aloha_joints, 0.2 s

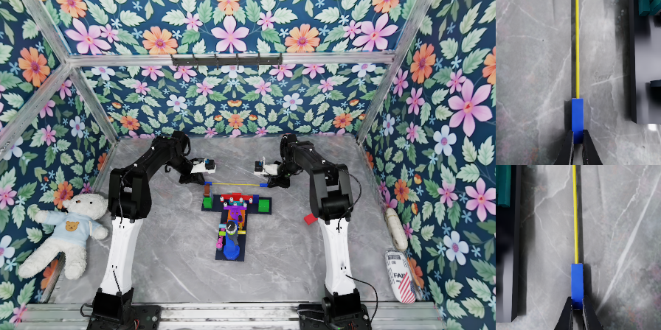R joints 9 137 110 -54 -29 -75, 469 -147 15, 2 49 -87, 100 -6 -1, 10. L joints -10 146 127 -66 30 82, 484 130 18, -3 -50 -87, -100 6 0, 10. Camera -119 -67 883, 62 1 -78, 0 -100 -1
[-0.182, 2.556, 2.214, -1.146, 0.528, 1.425, 0.10, 0.160, 2.398, 1.915, -0.949, -0.497, -1.310, 0.10]

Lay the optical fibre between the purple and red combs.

[-0.182, 2.563, 2.234, -1.164, 0.528, 1.436, 0.01, 0.163, 2.389, 1.906, -0.941, -0.497, -1.308, 0.01]
